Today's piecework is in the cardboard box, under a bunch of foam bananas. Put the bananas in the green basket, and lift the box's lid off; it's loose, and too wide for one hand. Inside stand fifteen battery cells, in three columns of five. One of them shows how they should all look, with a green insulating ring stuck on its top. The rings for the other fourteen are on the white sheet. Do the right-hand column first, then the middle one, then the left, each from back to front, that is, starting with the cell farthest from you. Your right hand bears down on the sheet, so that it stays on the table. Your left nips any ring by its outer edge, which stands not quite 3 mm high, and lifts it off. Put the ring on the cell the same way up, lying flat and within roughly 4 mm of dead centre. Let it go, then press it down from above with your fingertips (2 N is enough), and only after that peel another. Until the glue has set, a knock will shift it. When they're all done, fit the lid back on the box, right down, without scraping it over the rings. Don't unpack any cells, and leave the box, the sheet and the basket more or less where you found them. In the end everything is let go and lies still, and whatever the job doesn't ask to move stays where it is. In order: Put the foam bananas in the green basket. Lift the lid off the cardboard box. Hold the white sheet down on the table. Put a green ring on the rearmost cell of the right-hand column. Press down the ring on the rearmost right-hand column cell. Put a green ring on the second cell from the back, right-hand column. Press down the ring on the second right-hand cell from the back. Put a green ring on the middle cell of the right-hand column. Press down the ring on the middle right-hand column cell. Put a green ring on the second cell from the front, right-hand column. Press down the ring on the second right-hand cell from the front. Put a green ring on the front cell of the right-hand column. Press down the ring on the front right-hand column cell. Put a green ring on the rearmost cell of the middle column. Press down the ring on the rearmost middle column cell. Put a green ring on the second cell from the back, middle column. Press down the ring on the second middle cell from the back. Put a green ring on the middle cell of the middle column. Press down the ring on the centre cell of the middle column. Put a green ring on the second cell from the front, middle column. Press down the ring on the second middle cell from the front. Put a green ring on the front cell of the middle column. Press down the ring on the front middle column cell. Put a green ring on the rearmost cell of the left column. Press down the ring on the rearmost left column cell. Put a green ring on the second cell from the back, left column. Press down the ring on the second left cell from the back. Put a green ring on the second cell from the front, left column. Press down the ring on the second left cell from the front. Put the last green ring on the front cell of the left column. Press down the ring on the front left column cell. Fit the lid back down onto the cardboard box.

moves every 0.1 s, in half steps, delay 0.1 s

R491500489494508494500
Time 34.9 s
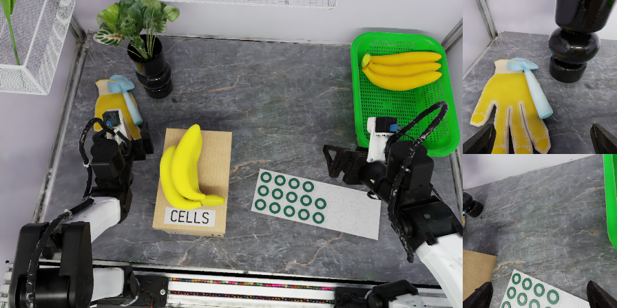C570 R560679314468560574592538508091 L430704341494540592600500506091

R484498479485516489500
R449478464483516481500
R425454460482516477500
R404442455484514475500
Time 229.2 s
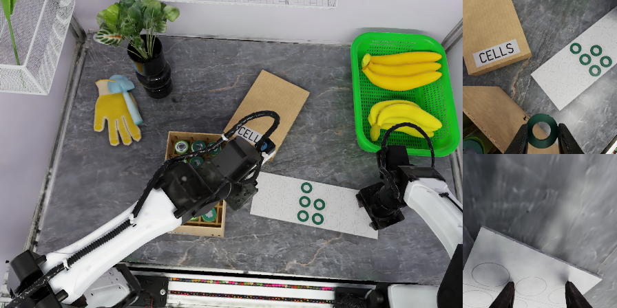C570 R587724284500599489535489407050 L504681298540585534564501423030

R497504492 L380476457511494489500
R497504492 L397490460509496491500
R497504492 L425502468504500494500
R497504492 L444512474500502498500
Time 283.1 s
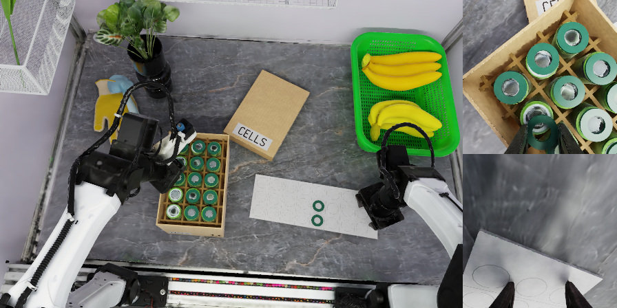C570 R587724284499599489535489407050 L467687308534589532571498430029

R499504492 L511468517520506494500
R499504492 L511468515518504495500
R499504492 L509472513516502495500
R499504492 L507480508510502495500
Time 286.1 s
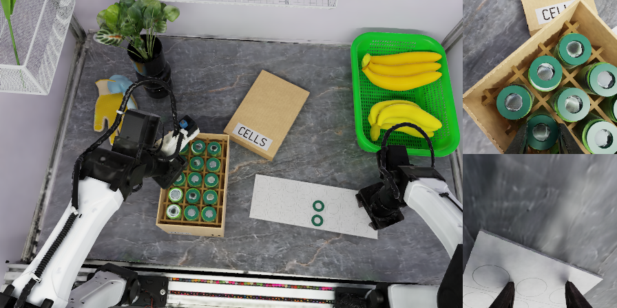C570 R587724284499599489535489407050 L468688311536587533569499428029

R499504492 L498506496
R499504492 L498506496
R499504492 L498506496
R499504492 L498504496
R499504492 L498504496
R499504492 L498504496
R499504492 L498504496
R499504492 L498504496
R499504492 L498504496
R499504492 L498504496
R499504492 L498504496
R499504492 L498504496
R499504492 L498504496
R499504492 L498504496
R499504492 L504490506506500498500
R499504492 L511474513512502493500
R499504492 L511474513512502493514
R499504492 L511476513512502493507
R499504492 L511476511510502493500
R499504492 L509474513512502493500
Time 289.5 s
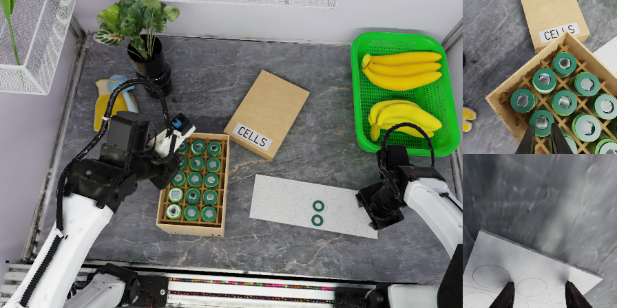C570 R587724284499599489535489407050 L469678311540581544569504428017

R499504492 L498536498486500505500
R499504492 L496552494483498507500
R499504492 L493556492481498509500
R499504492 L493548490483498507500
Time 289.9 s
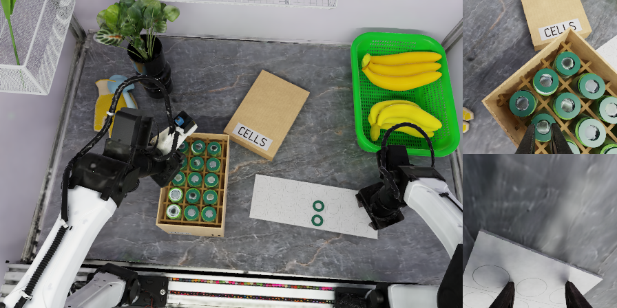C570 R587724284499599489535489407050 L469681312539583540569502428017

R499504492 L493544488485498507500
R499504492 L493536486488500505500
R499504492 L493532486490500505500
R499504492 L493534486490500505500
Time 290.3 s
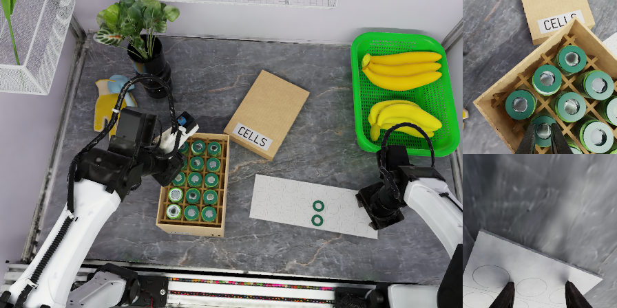C570 R587724284499599489535489407050 L469684312537585536569500428017

R499504492 L493536486488498505500
R499504492 L493532488490498505500
R499504492 L493528488490498505500
R499504492 L493524488492498505500
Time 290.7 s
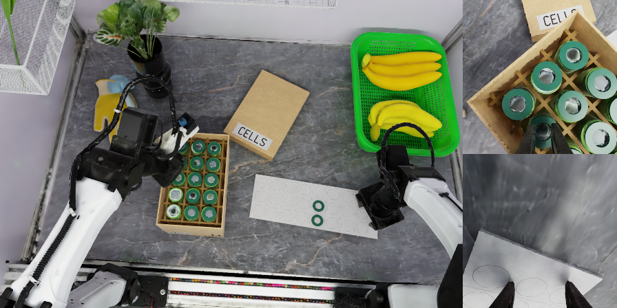C570 R587724284499599489535489407050 L469686311537586535569499428017

R499504492 L493524488492500505500
R499504492 L493524488492498505500
R499504492 L493524488492498505500
R499504492 L495520490494500504500
R499504492 L497512492
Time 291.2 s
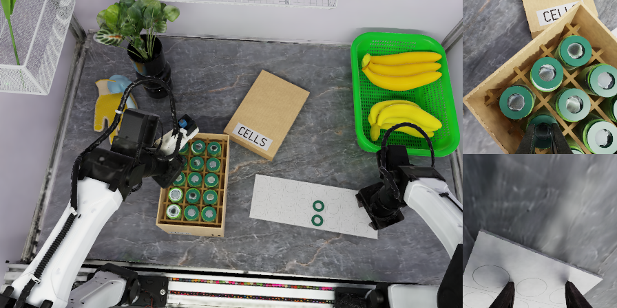C570 R587724284499599489535489407050 L468687311536587534570499428017

R499504492 L497512492
R499504492 L495512492
R499504492 L495512492
R499504492 L495512492
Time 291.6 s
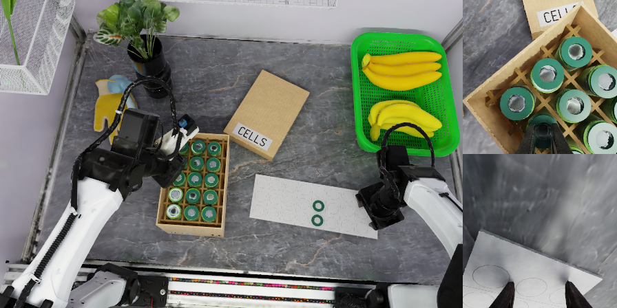C570 R587724284499599489535489407050 L468687311536587534570499428017

R499504492 L495512490
R499504492 L502484500506500498500
R499504492 L509458507515502491500
R499504492 L506440506521502490500
R499504492 L504422504527502490500
R499504492 L504412498523496490521
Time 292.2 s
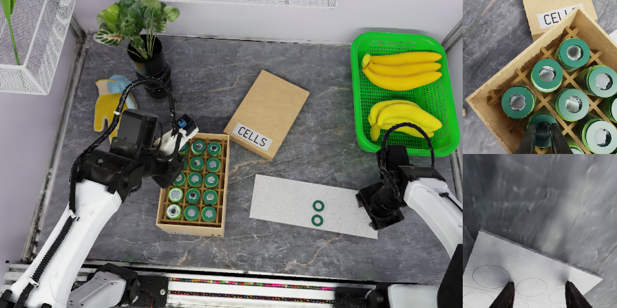C570 R587724284499599489535489407050 L468686311537586536570501428017

R499504492 L502410494515490493521
R499504492 L551424490512488493511
R499504492 L601438484511490491500
R499504492 L648458469509498489500
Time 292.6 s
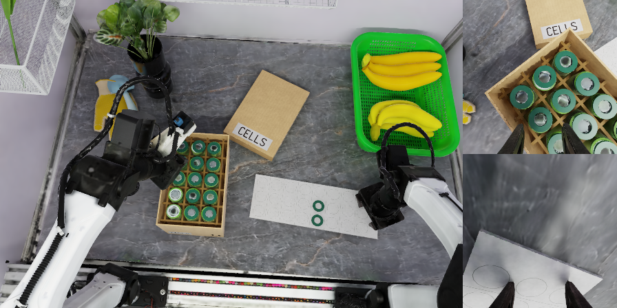C570 R587724284500599489535489407050 L472678309536584541571503430037

R499504492 L658464470509496487500
R499504492 L665472479511494483500
R499504492 L671474483511496481500
R499504492 L671490483510496477500
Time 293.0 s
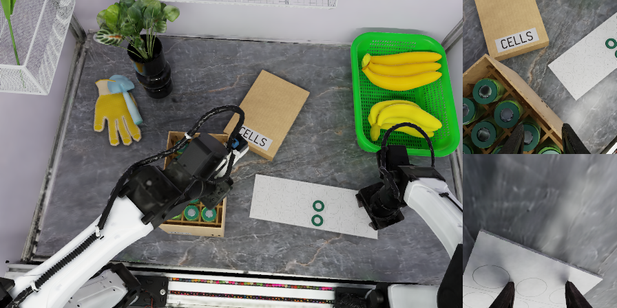C570 R587724284500599489535489407050 L497680298538585536565502424037

R499504492 L673502483510498475500
R499504492 L667522481508498475500
R499504492 L665534479508500475500
R499504492 L661538480506500475500
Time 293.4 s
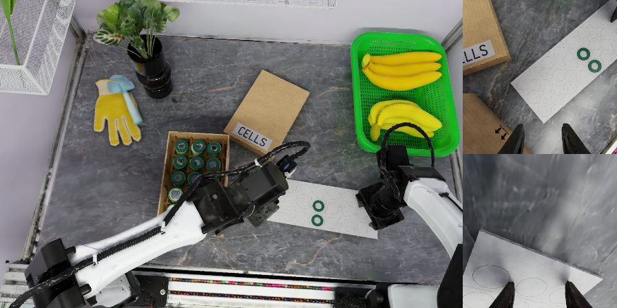C570 R587724284500599489535489407050 L520691290539586532562501422037

R499504492 L659540478506500475500
R499504492 L651532480504502476500
R499504492 L645528481504502478500
R499504492 L625524484504502480500
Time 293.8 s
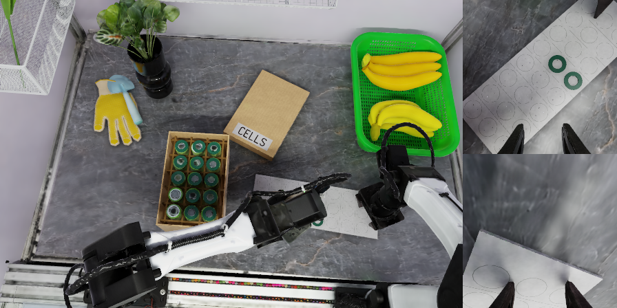C570 R587724284500599489535489407050 L541709283540587529559499419037

R499504492 L611524487505502484500
R499504492 L580522494503502488500
R499504492 L560522499503500492500
R499504492 L542514505504500494500
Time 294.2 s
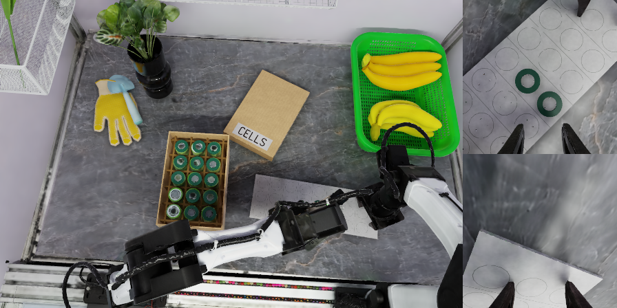C570 R587724284500599489535489407050 L550719280539588527558499418037

R499504492 L538504505504500494500
R499504492 L538488505503500490500
R499504492 L538476505505500488500
R499504492 L537470505505500486500
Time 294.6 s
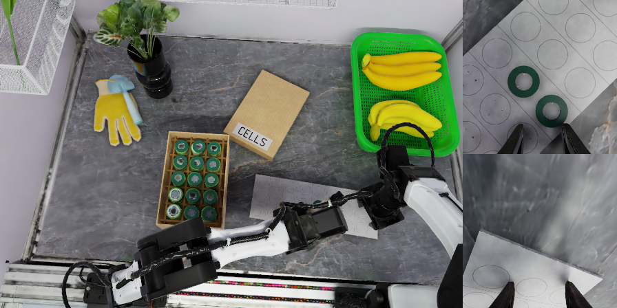C570 R587724284500599489535489407050 L550723281537589527558500419037

R499504492 L537470505505500486500
R499504492 L536470503505500486500
R499504492 L534472503505500488500
R499504492 L530474504503500488500
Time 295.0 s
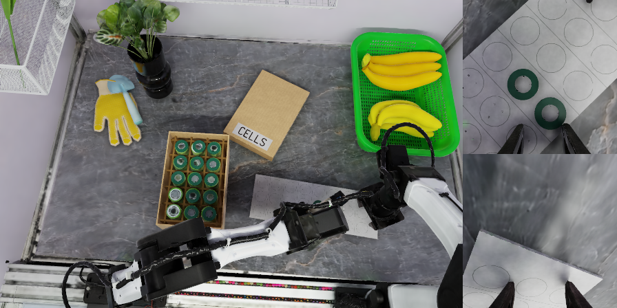C570 R587724284500599489535489407050 L551722281538588527558500419037

R499504492 L522484502501500492500
R499504492 L508496501
R499504492
R499504492 L498504500
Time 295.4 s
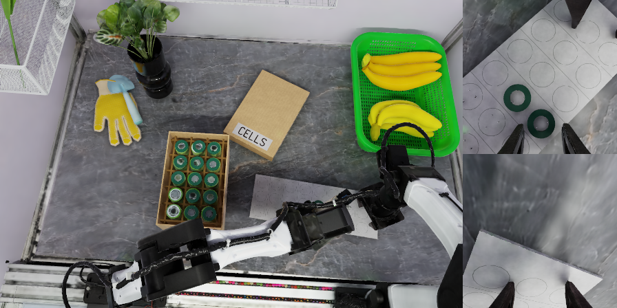C570 R587724284500599489535489407050 L555719281543586529558498419037

R499504492
R499504492
R499504492
R499504492
R499504492 L498508500500500502500
R499504492 L496516500498500504500
R499504492 L496522502
R499504492 L496524502498500506500
R499504492 L498518504
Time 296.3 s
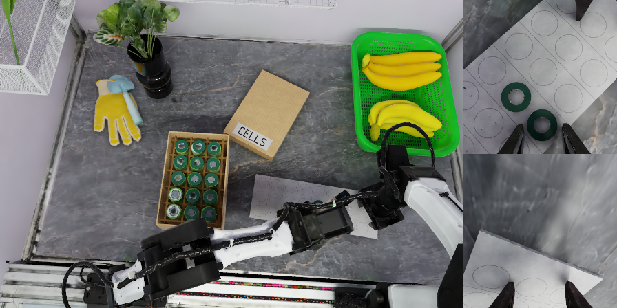C570 R587724284500599489535489407050 L554722281541587528558499419037

R499504492 L498510504
R499504492 L498508502
R499504492 L498510502500500502500
R499504492 L496510502
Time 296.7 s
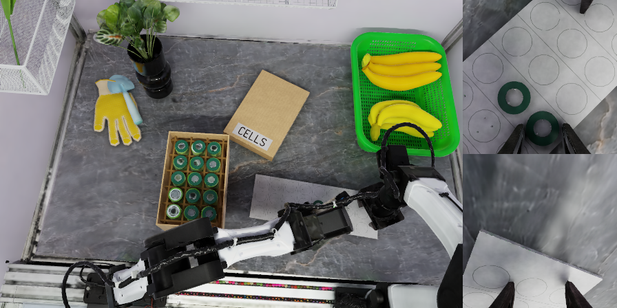C570 R587724284500599489535489407050 L554724281540587528558499419037

R499504492 L496510502
R499504492 L494510502
R499504492 L496510502
R499504492 L494510502
R499504492 L494510502
R499504492 L494510502
R499504492 L494510500
R499504492 L494510500
R499504492 L494510498
R499504492 L494508498
R499504492 L494508498
R499504492 L494508498
R499504492 L494508498
R499504492 L496508496
R499504492 L496508496498500504488
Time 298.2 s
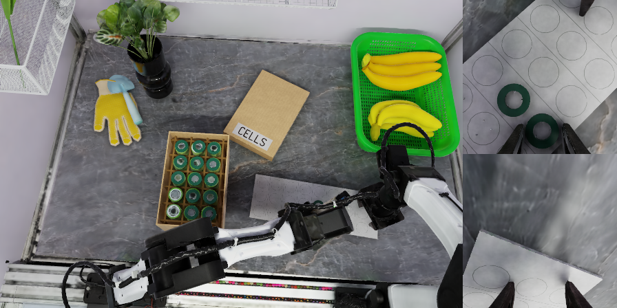C570 R587724284500599489535489407050 L555724281540587528558499419037

R499504492 L496508498498500504488
R499504492 L494508498498500504493
R499504492 L494508498
R499504492 L494508496
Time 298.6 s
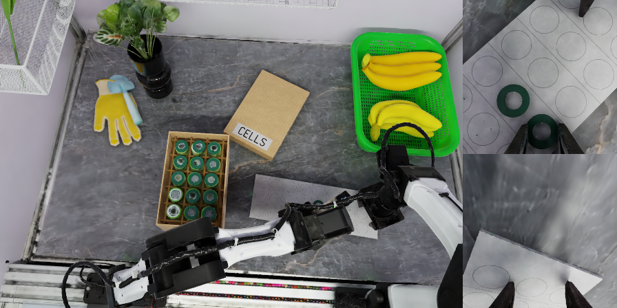C570 R587724284500599489535489407050 L555724281540587528558499419029

R499504492 L494508496
R499504492 L499488510500498498506
R499504492 L504468524503494492500
R499504492 L504454528503494490500
R499504492 L503438536505492486500
R499504492 L486422529500496500500
R499504492 L469406520497502512500
R499504492 L436368523501500512500
R499504490 L411340515504502504500
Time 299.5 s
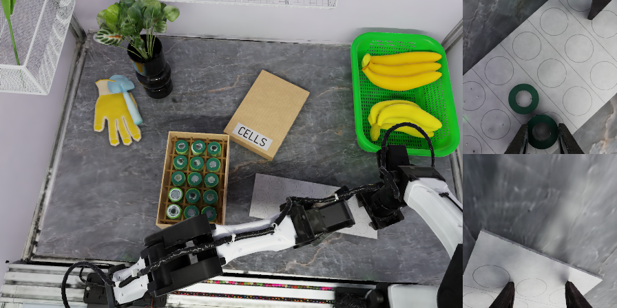C570 R587724284499599489535490407050 L553721284536589527559501419029

R499504490 L376328507508500495500
R499504492 L358330507509498491500
R499504490 L344350506509498491500
R499504492 L344366504508498493500
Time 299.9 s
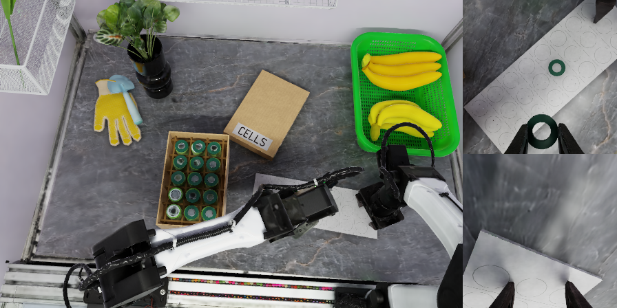C570 R587724284499599489535490407050 L533696286536588531561503421029

R499504490 L340384500510500493500
R499504490 L339392496510502493500
R499504490 L333418495509504491500
R499504490 L331438495509504489500
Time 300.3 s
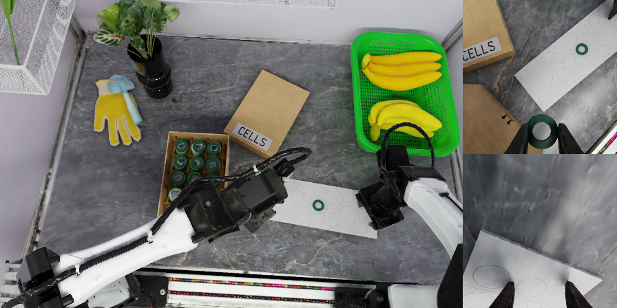C570 R587724284499599489535490407050 L511682289537586536564504423029

R499504490 L339466490509506491500
R499504490 L353480487509508491500
R499504490 L377488485509508491500
R499504490 L391494488507508491500
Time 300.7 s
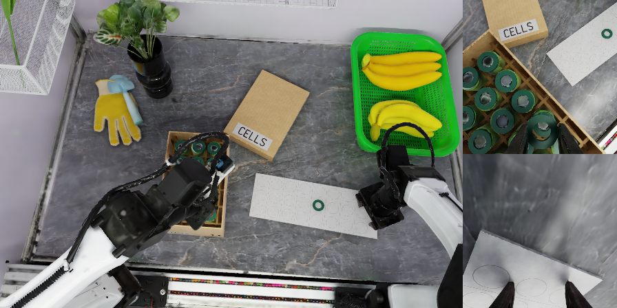C570 R587724284499599489535490407050 L484678291538583541568505426029

R499504490 L419506488502508494500
R499504490 L441516490498506496500
R499504490 L467522488494506498500
R499504490 L481520489494504498500
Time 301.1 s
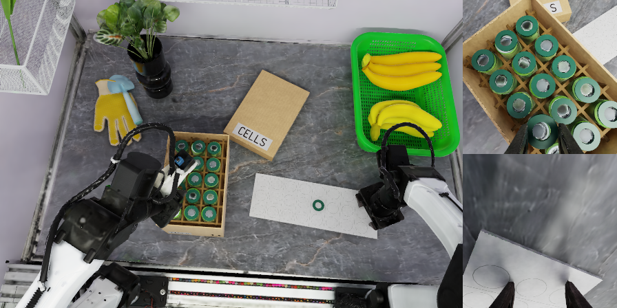C570 R587724284499599489535490407050 L469681292536584541571504430029

R499504492 L495504490500506496500
R499504490 L501496490502506494500
R499504490 L503488490506506494500
R499504490 L503486492506504494500
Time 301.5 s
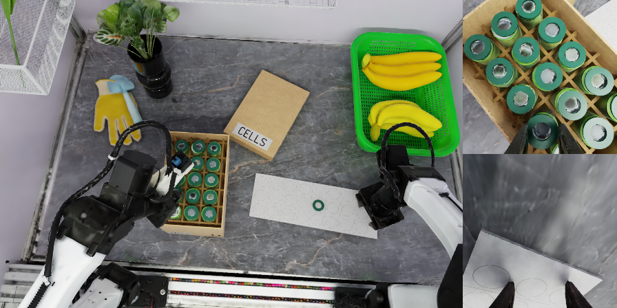C570 R587724284499599489535490407050 L467684291535586537570502429029

R499504490 L501488492506504494500
R499504490 L501488492506502494500
R499504490 L502488494506502494500
R499504490 L502488496504502496500
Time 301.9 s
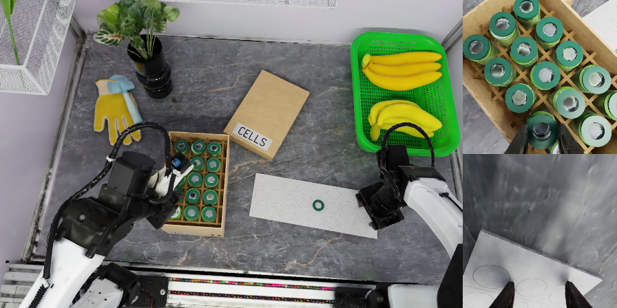C570 R587724284499599489535490407050 L467684291537585538570502428029

R499504490 L502494500
R499504490
R499504490
R499504492
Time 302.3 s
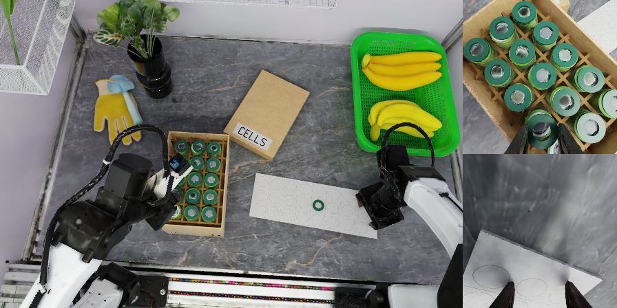C570 R587724284499599489535490407050 L467683290538584538569501428029

R499504490 L498506502498498502500
R499504490 L498514502494498504500
R499504490 L498514502494498502500
R499504490 L496518502492498505500
R499504490 L496518502492498505500
R499504490 L496520502492498505500
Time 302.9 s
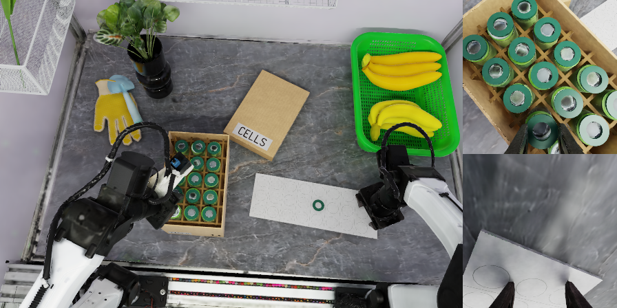C570 R587724284500599489535490407050 L467685291537586536569500428029

R499504490 L496518500494498504500
R499504490 L496514498494498502500
R499504490 L496516498494498502500
R499504490 L496518498494498504500
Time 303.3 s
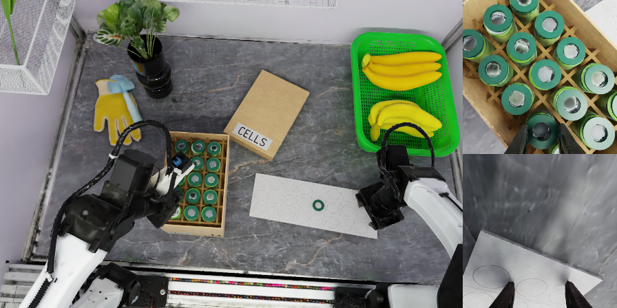C570 R587724284500599489535490407050 L467686291536587534570499428029

R499504490 L498516498494500504500
R499504490 L498512498
R499504490 L498510498
R499504490 L498506498
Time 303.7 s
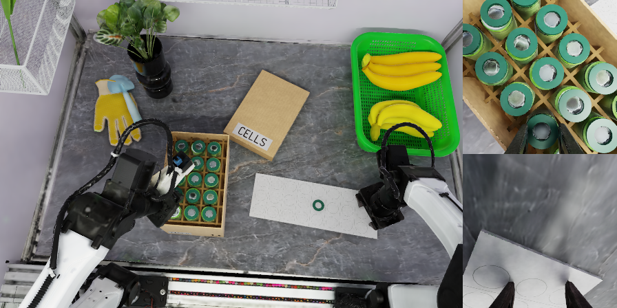C570 R587724284500599489535490407050 L467687291535588533570499428029

R499504492 L498506498
R499504490 L498506498
R499504490 L498506498
R499504490 L498506498
R499504490 L498504498
R499504490 L498504498
R499504490 L498504498
R499504490 L498504498
R499504490 L498504498
R499504490 L498504498
R499504490 L498504498
R499504490 L498504498
R499504490 L498504498
R499504490 L498504498
R499504490 L498504498
R499504490 L498504498
R499504490 L498504496
R499504490 L500504496
R499504490 L500504496
R499504490 L504490504504500496500
R499504490 L509476513510500493500
R499504490 L509478513510500493514
R499504490 L509478511510500493507
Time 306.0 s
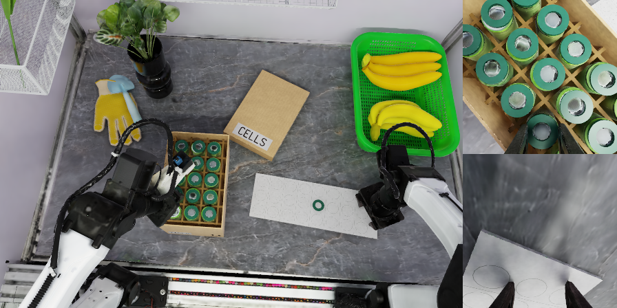C570 R587724284500599489535490407050 L467687291535587533570499428033

R499504490 L507478512510500493500
R499504490 L507478512510500493500
R499504490 L509476513510500493500
R499504490 L511476511510500493500
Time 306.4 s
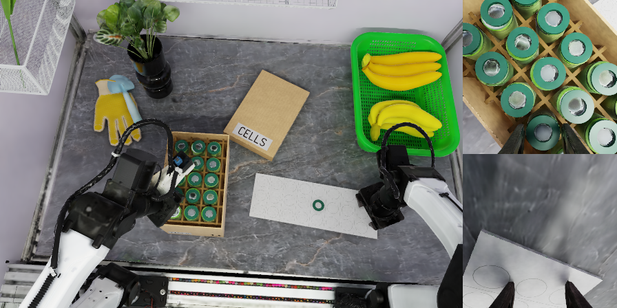C570 R587724284500599489535490407050 L467688291535588533570499428037

R499504490 L509476511510500493500
R499504490 L507446512521500488500
R499504490 L507416510533500483500
R499504490 L506424506527500486500
R499504490 L504448506517500491500
